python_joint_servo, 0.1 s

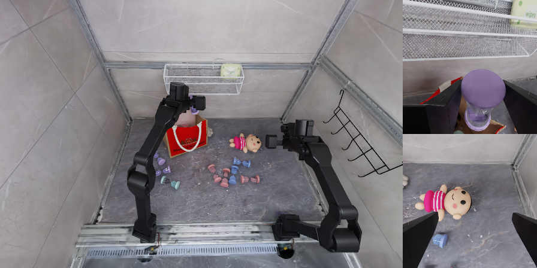R joints -1 71 73 -45 1 0, 353 -314 271, 74 -3 -67, -2 -100 1, 86. L joints -20 110 120 -33 0 -11, 527 115 369, 86 -32 -39, -27 -95 18, 40. Camera -122 81 885, 63 -2 -77, -1 -100 2
right.servo_j([-0.014, 1.233, 1.277, -0.782, 0.019, -0.006])
right.gripper.move(0.086)
left.servo_j([-0.344, 1.913, 2.096, -0.580, 0.004, -0.192])
left.gripper.move(0.040)

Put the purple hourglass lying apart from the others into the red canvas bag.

left.servo_j([-0.309, 1.962, 2.127, -0.603, -0.023, -0.110])
left.gripper.move(0.034)
